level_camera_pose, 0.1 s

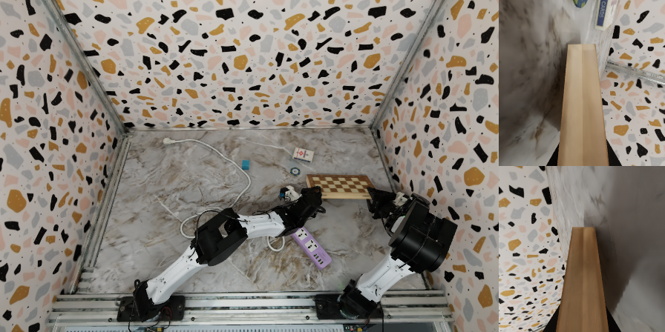R 440 907 500, -27 41 87, -2 90 -43, 29. L 245 903 502, 53 37 76, 2 -90 43, 29. Camera 964, -1 82 57, 100 1 0
R610727375473541587498590457029 L561726375553537576502410543029

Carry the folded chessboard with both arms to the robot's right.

R610726375474541587499590457000 L561726376553537577502409542000
